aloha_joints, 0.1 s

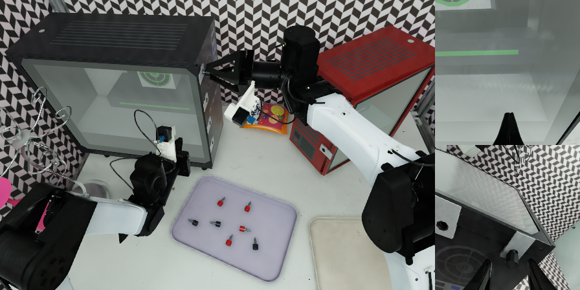R joints 22 128 120 10 -59 -118, 499 61 358, 15 99 0, -48 7 88, 39. L joints -20 106 40 60 -11 -1, 470 169 151, 98 -16 -12, -16 -99 0, 0. Camera 2 -2 725, 62 9 -78, 5 -100 -8
[-0.344, 1.855, 0.706, 1.042, -0.185, -0.017, 0.00, 0.383, 2.235, 2.091, 0.169, -1.032, -2.060, 0.42]

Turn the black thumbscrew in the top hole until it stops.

[-0.344, 1.855, 0.706, 1.042, -0.185, -0.017, 0.00, 0.383, 2.227, 2.085, 0.174, -1.032, -2.058, 0.41]
